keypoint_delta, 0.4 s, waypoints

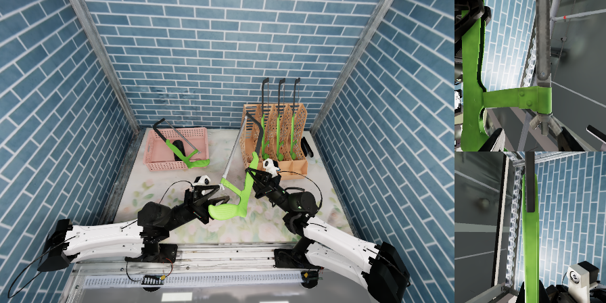R 99 516 333, -79 -46 42, -46 88 9, 8. L 6 484 235, 82 -52 24, -57 -79 21, 49. Camera 882, 4 78 63, 100 -5 0

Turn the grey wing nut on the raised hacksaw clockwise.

R499503498515482496518465496 L516487503485491501484468503
